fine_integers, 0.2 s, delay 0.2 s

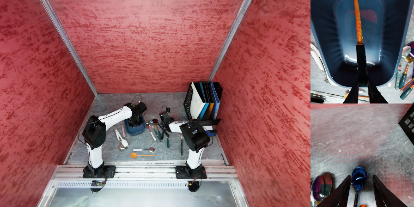R 404 -166 40, 71 -8 -70, -10 -100 1, 47. L 310 88 93, 10 6 -99, 33 -94 -2, 16. Camera -131 -58 901, 64 -1 -77, 0 -100 1
40402,-16602,4048,28503,-1353,12020,4731,31008,8814,9321,-30527,-5182,-1696,1599

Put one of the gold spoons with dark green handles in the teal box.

41699,-16266,5178,28072,-1654,12918,4770,30953,8829,10425,-30634,-5239,-2099,0
